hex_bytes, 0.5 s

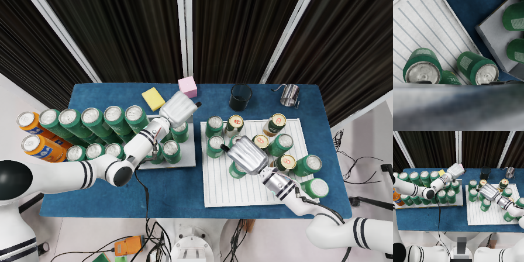R 132 682 194, -25 95 17, -77 -30 56, 75, tips -27 81 134, -36 142 143, -42 84 99, -60 84 95, -65 80 62. L -33 653 323, 22 96 15, 73 -27 63, 86, tips 19 76 138, 31 149 143, 34 83 89, 46 79 72, 62 74 65. Camera 861, 0 93 38, 100 0 0

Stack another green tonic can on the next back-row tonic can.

7BA6FC81182B7F07E32E28008008008008008008008008008008008008008008007AD8B38C080583880315B800800800800800800800800800800800800800800800
